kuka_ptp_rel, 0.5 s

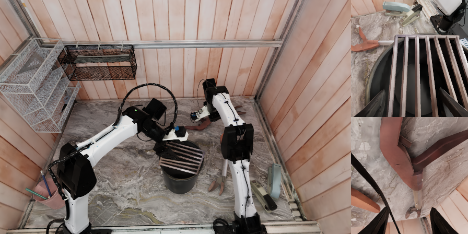R joints 8 142 136 -68 13 -99, 544 -264 86, 30 -17 -94, 93 27 25, 60. L joints -38 115 106 -61 47 60, 277 -69 196, -27 -71 -65, -95 32 4, 72. Camera -120 -57 884, 64 -1 -77, -2 -100 -1

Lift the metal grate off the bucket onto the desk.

R: PTP_REL {A1 0.00, A2 0.07, A3 -0.01, A4 0.52, A5 -0.08, A6 -1.87}
R: GRIP(59.7)
L: GRIP(72.0)
